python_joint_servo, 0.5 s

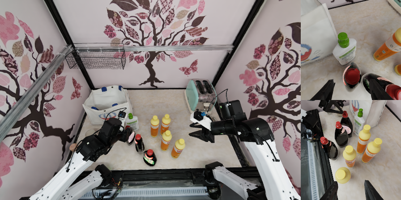R joints 14 57 82 -83 -39 -45, 149 -158 323, 25 72 -65, 94 -34 -1, 44. L joints -36 46 52 -49 -12 -12, 218 183 227, 70 -26 -67, -35 -94 0, 54. Camera -107 49 856, 64 -2 -76, -3 -100 0
right.servo_j([0.238, 0.987, 1.424, -1.446, -0.686, -0.779])
right.gripper.move(0.044)
left.servo_j([-0.627, 0.801, 0.903, -0.854, -0.210, -0.205])
left.gripper.move(0.054)

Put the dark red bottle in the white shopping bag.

right.gripper.move(0.045)
left.servo_j([-0.618, 0.822, 0.797, -0.734, -0.201, -0.202])
left.gripper.move(0.055)
